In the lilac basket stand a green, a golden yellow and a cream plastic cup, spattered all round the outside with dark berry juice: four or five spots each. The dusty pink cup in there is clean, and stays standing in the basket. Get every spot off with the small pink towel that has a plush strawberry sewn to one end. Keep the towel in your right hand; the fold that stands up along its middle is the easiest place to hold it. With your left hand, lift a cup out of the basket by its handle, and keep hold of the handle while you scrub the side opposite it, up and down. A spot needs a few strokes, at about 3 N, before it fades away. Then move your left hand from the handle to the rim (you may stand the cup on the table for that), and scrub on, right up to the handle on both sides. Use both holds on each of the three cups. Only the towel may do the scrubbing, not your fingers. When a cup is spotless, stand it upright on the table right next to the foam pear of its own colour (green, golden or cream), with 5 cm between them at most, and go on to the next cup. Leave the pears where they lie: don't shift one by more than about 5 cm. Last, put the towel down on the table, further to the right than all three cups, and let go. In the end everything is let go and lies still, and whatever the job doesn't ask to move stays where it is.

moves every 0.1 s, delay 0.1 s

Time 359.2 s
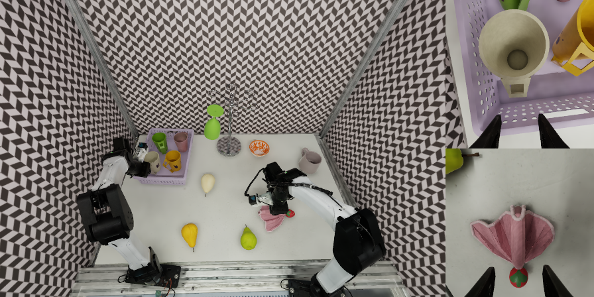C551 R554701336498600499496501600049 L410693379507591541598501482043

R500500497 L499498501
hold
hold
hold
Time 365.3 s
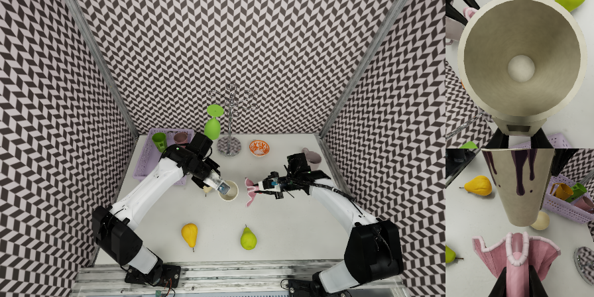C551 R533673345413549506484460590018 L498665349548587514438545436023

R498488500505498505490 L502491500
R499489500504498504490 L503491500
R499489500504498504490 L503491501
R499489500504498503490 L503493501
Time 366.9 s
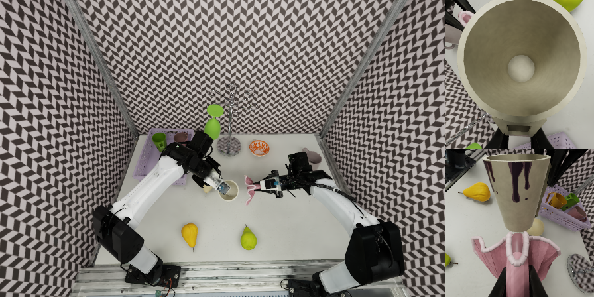C551 R532670345410544506484455588017 L499663349548586513436545438023

hold
R491484492500498501490 L503497503503505504490
R481466483501495502490 L505495505504512508490
R476469485501496502490 L504496503504511508490
R473481488500497501490 L499502498502507508490
R476501491497498501490 L502502496501503502490
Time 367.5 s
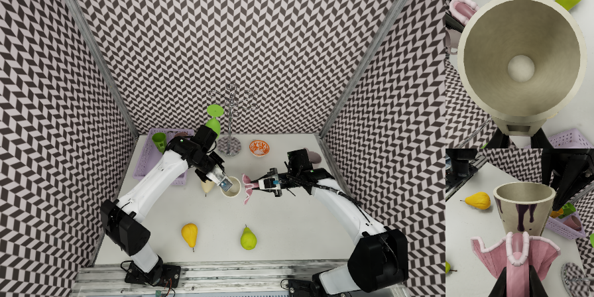C551 R528661342409542504481452585017 L502660352548587513430547446023

R478511496495498501490 L512496500502502496490
R485517500496499500490 L514494502503502494490
R486520502497498500490 L518492503503502493490
R487525505498497500490 L519491502503503492490
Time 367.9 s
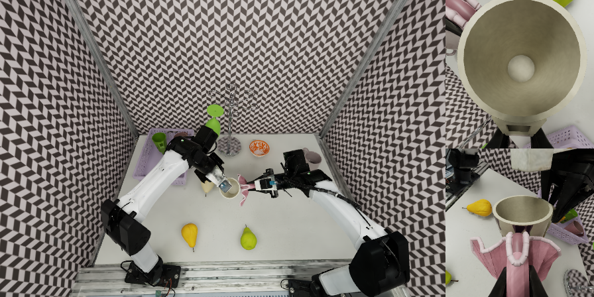C551 R524660340409541503481453586018 L501661352546588513428545447023

R488530508498497500490 L520491501503503491490
R489534509498497500490 L521490500502503490490
R491536509 L523488498502504489490
R492539510 L525487497501505488490
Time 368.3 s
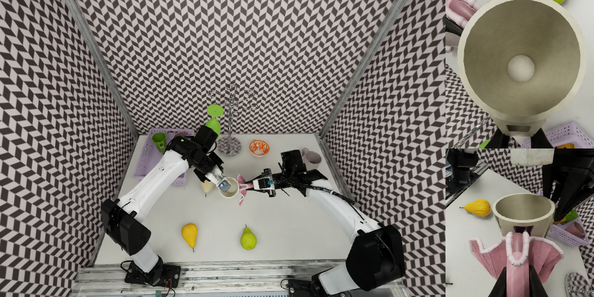C551 R523663342408539501481452586018 L500661353543589515428544447023

R494542510498499497490 L527486496501505487490
R500524504497502495490 L516493492498504492490
R506506497497505494490 L504498488496502498490
R504493490497504493490 L506497488497502497490
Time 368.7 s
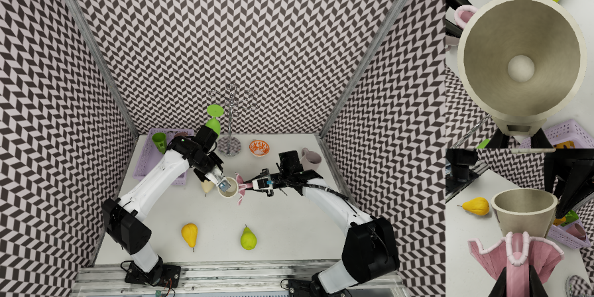C551 R522666344407537500481452585018 L499662353542589515427543447023

R502483485498504494490 L507496490497502497490
R496489488498501497490 L511493494499501494490
R490500492498499499490 L516490498501501492490
R490513499496498499490 L516490500502501492490
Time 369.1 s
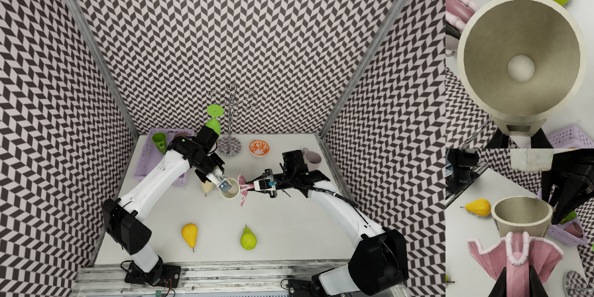C551 R524661341409540503481452585018 L501661352545588513427544448023

R489519501497498499490 L517489501502501491490
R489525504497498499490 L518488501502501491490
R490530507497498499490 L519487501502501490490
R491535509496498499490 L520487500502502490490
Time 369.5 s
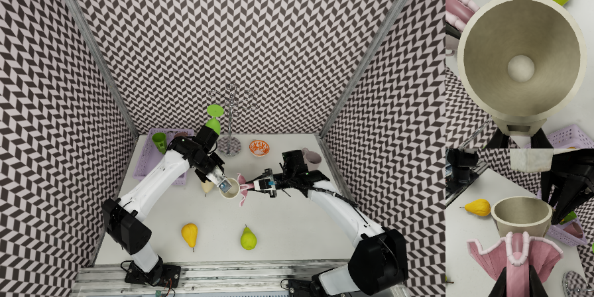C551 R523661341408540502481451585018 L501661352544589513427544448023

R492540510496499498490 L522486498502503489490
R494544510496500497490 L525485497501504487490
R496547511496501495490 L527483495501505486490
R502530505496503493490 L515490492499503491490
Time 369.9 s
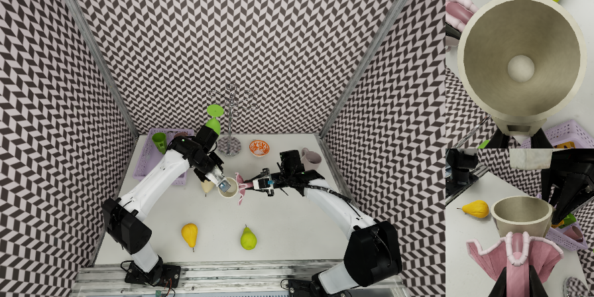C551 R522664343406535500481450585018 L499662353542590515427543448023

R507511498496505492490 L504496488496501497490
R507500491496505491490 L506495488497502496490
R504489486497504493490 L507494489497501496490
R497491489498501496490 L512491494499501493490
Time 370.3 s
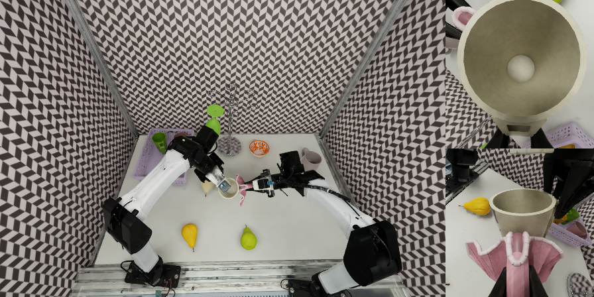C551 R523665343408539501481453586018 L500662352543589513426543448023

R491500493 L516488498501500491490
R490513499497499498490 L516487500502500491490
R490519502497498499490 L518486501503500490490
R490524505498498499490 L519486501503501490490
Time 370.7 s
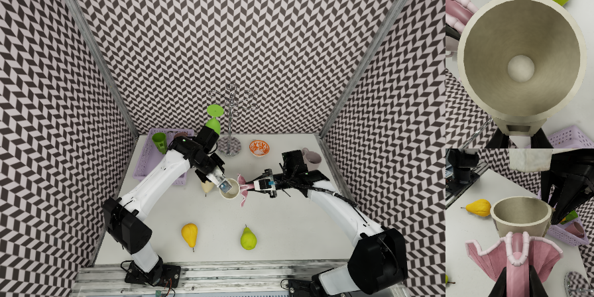C551 R524661341408540502481452586018 L501662352545589512427544448023

R490530507498498499490 L519485501503501490490
R491535509498498498490 L521484500503502489490
R493539510497499497490 L523483498502502488490
R494544511497500496490 L525482497502503486490
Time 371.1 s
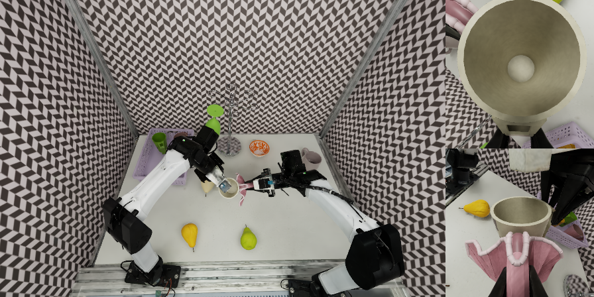C551 R523663342407537501481451585018 L500662353542590514427543448023

R496548512496501495490 L527481496501504485490
R510532507496504493490 L514489491499503491490
R525518503495507490490 L501497487496502498490
R532518498495513492490 L499499483494493491490
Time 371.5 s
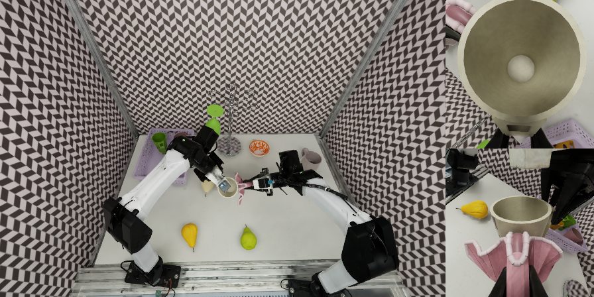C551 R522665344406535499481450584018 L499663354541590515426543447023

R533515493497517497490 L493503482492484487490
R523513487499519501490 L489506481491476482490
R514512490501520503490 L491501486492471479490
R507508501501516502490 L496495495496477483490
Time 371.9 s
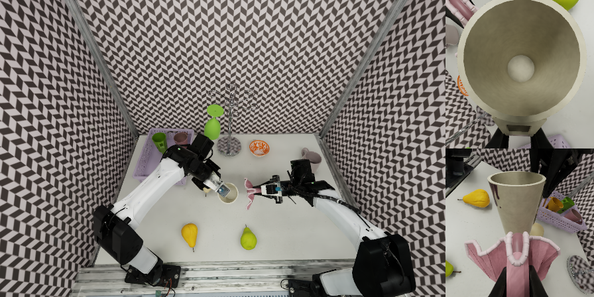C551 R532669340408538512492453588018 L497666347549586512438544435023

R503504509501511501490 L502492501498486488490
R501502513501507500490 L504492505500492492490
R501505509500505499490 L502497503500495496490
R501507507499504499490 L500499501500497497490
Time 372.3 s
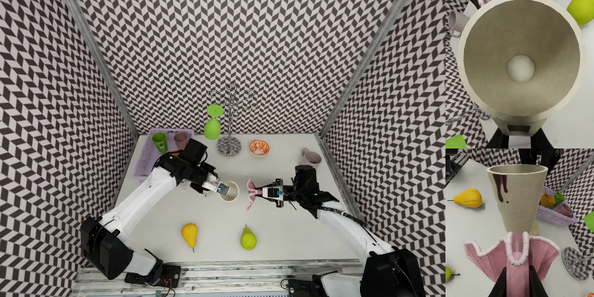C551 R533669340409536520500452588018 L497665347556581518453549426023

R501508505499503499490
R501508504 L498500498
R501508502 L498498499
R501507501 L499497499
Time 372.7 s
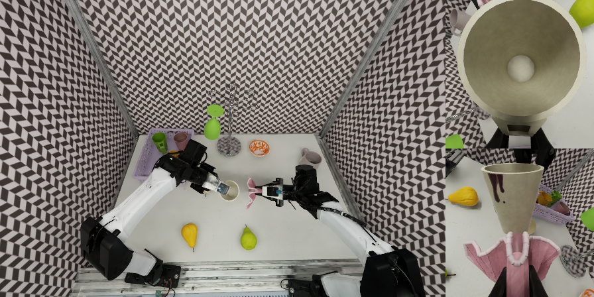C551 R533669341410536523503451587018 L497665347557580519455549425023

R500505500 L500498500
R500503499
hold
hold
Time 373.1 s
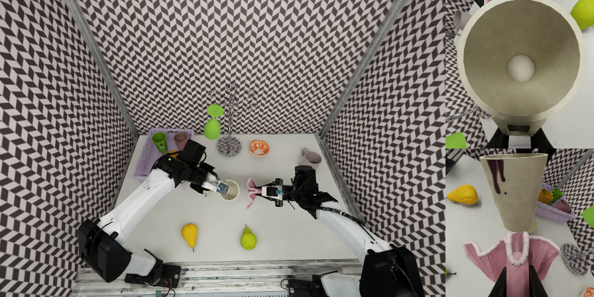C551 R533671342410537523503452588018 L497664347557580520456550425023

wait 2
R495492492501503501490 L498503497497494497490
R491484484503506503490 L497506494495487492490
R485475478504510504490 L496506491493482489490
R482464480506512505490 L498501493493479486490
R481470494505511504490 L502495500496485488490
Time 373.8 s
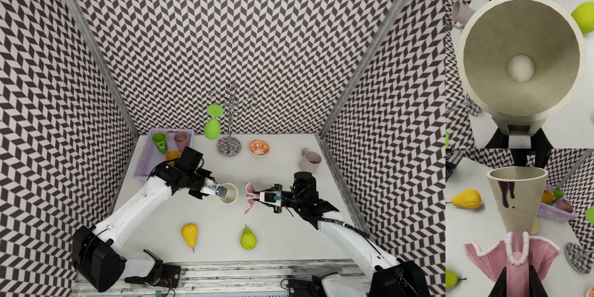C551 R530669335411536527507453588018 L495668343559578521467547418023

R482483506503509503490 L505494504499490492490
R484494511501505502490 L512491503500498493490
R484495510502502502490 L516490499500502492490
R489496510504501503490 L514491498500504493490
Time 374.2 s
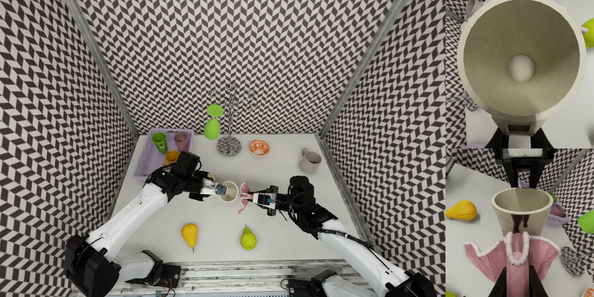C551 R524666334412534532513452587018 L496667343563573526480547414023

R493496510505500503490 L514492496500504494490
R495501512506500503490 L514492495501506494490
R497506512505500502490 L516492493500507494490
R498509513504500502490 L518490492500508493490
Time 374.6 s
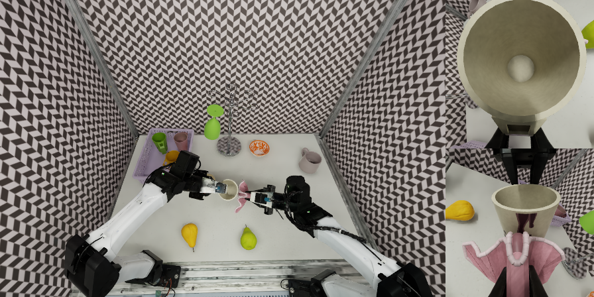C551 R523667336411533532513451586018 L495667344562573527482547414023

R500512514504501501490 L520488491500509492490
R501515515503501500490 L521488490500509491490
R503518516502502499490 L522487489500510490490
R506504506500504498490 L515491492500507494490
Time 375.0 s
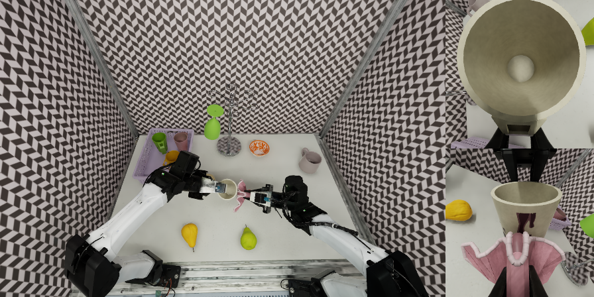C551 R522670338409529530512450586018 L494668345560574529483547413023

R509488496499507496490 L509493496500504497490
R507475489500506497490 L510492496501505496490
R503464485501504498490 L509492497501504497490
R496473491502501500490 L511491497502505496490
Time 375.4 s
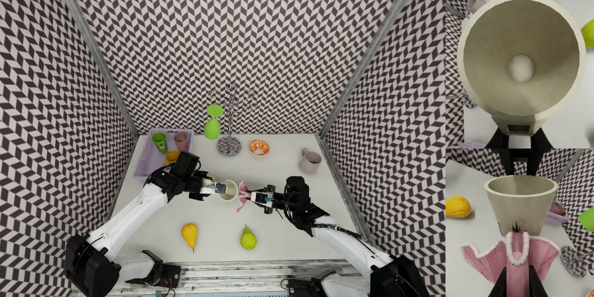C551 R524669337411532533515451586018 L495668344562574526482546413023

R491484498502499501490 L514489496502506495490
R493497504 L515489496502506495490
R495502507 L514489497503506495490
R496506510 L515488496502506495490
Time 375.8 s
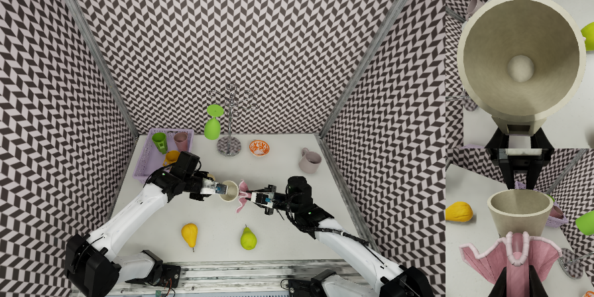C551 R523666335411532533514450585018 L496668343563573526482546413023

R498510511 L516488495502507494490
R499514512 L518487493501508493490
R501517512 L520486492501509491490
R502520513 L521485491501510491490
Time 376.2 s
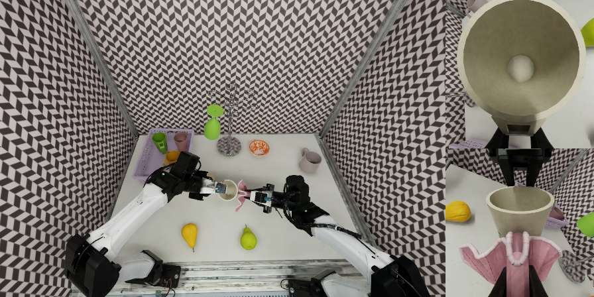C551 R522668338410529532514449585018 L494669344561574528483547413023

R503523513 L523484490500511490490
R505507503499503497490 L515488494501507494490
R508488492499504496490 L507492499501503497490
R505474486500504497490 L508492499502503497490
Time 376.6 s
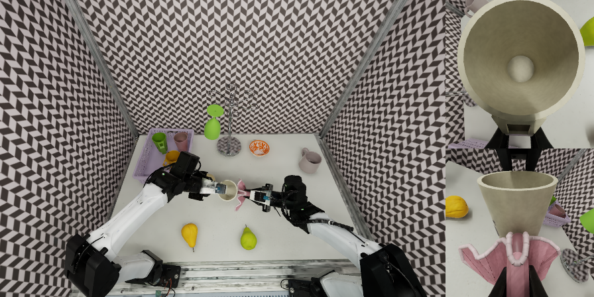C551 R523673340410530532514451586018 L495669344561574527482546413023

R501463483502502498490 L507492500502503498490
R494472490503500500490 L510491499502504496490
R491484498503499500490 L515488497502506495490
R493497504 L515488497503506494490
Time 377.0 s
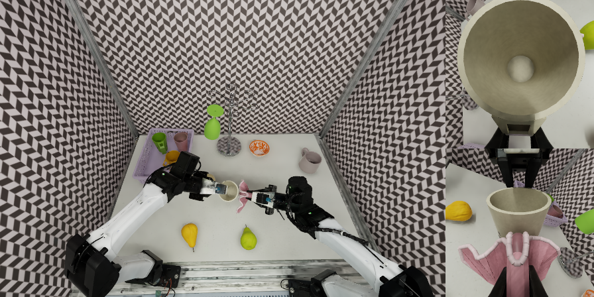C551 R524666335411531534515450585018 L496668343563573525482546413023

R495501507502499501490 L514488497503506495490
R496506510 L515488496503506494490
R498511511 L517487495502507493490
R500515512 L519486493501508492490
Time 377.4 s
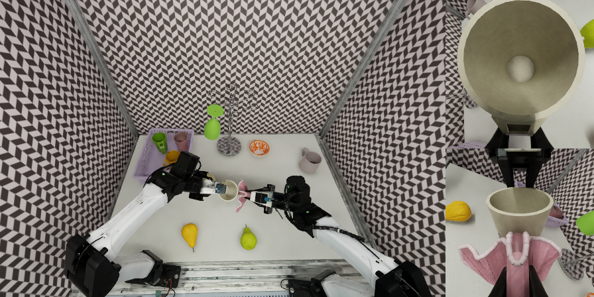C551 R523667337410530533514450585018 L495668344562574527482546413023

R501519513 L521485492501509491490
R502523513 L522484490501510490490
R503524513501502498490 L523483490501511490490
R514509502500504497490 L514488494501507493490
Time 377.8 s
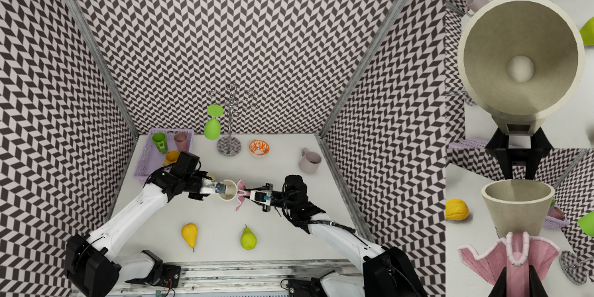C551 R522671340409528531514450585018 L494669344560575528483546413023

R524493491499505496490 L505493500501502498490
R527489485500509498490 L504497496498493493490
R526489483502512501490 L501501493495482489490
R517502484501515502490 L502504488492475484490
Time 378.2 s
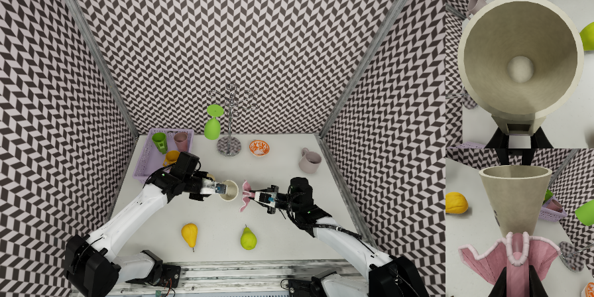C551 R528671338412530537518450585018 L495669343563573527486545412023

R511507488500517503490 L504501490491470482490
R507499498502514503490 L506495501495476486490
R502489504504509503490 L505492509498484491490
R502484509505506503490 L504490514501490495490
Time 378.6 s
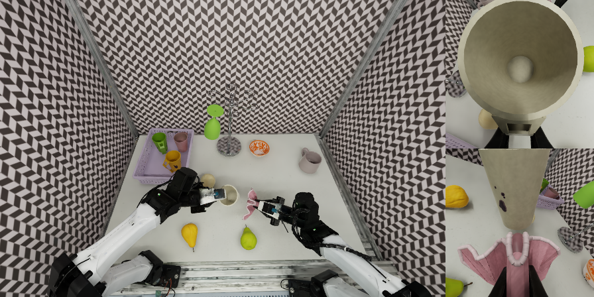C551 R532676332417532546529453584018 L495672336567567533511536407023

R500486506505503502490 L503493511502494498490
R499487504505502502490 L502495510503496499490
R499488503505501501490 L502496509503497500490
R499489502504501501490 L502496507503498500490
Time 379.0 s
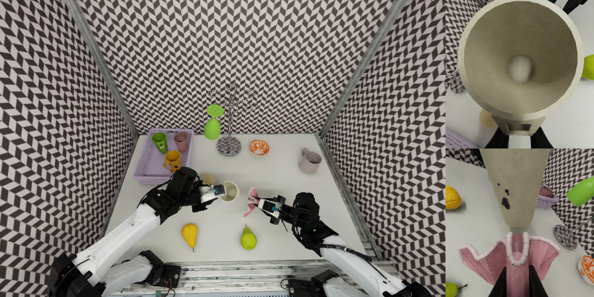C551 R533675334419531550532453582018 L495671338567565537517535408023

R499491501503500501490 L502498505
R499493501 L502498503
R499496501 L501498502
R499497501 L501497501
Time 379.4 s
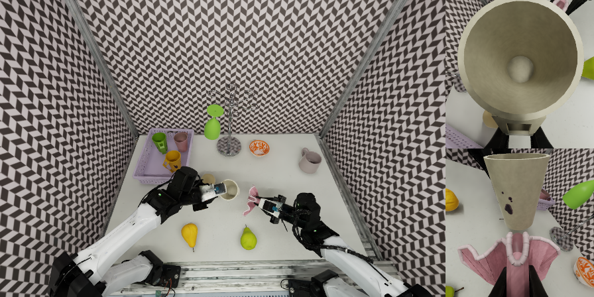C551 R533674334419529551533451581018 L495671339566565539519536409023

R499497501 L501497500
R499497501 L501497500
R499497501 L501497500
R499498500 L501498500
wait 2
